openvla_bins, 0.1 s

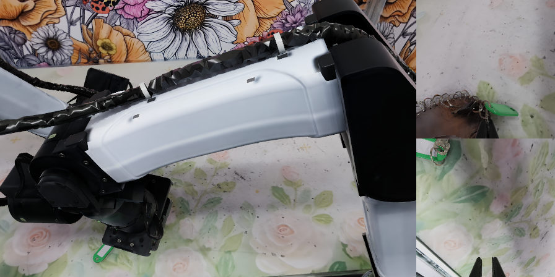R -80 130 473, 15 41 90, 26 -89 36, 10. L -73 1 658, 74 13 66, 29 83 -48, 2. Camera 512, -2 -71 -71

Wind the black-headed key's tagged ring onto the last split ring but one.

128 128 128 128 128 128 31 128 128 130 130 126 129 0
